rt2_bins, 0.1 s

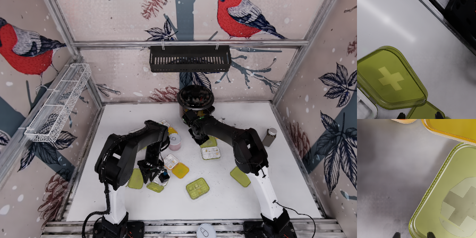R 447 -52 26, 37 -11 -92, -79 -56 -25, 22. L 189 197 78, -54 19 -82, -47 74 49, 24. Camera -133 59 872, 65 0 -76, 0 -100 -1

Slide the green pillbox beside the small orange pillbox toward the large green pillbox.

0 128 128 126 128 128 128 191 126 129 126 128 128 128 189
